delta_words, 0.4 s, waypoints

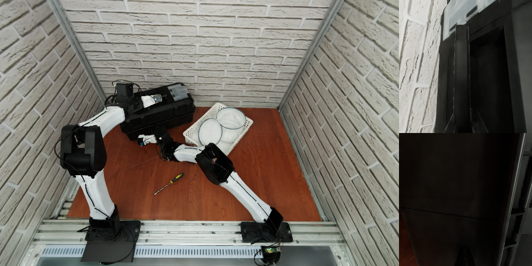R -222 742 614, -47 21 86, -9 -98 19, 0. L -247 613 686, 29 51 81, 27 77 -58, 13. Camera 816, 2 79 62, 100 -3 0

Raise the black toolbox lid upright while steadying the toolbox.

R right 6 down 10 away 6 tipnear 1 tipright 2 L right 31 up 40 near 57 tipaway 8 tipleft 3 close 13
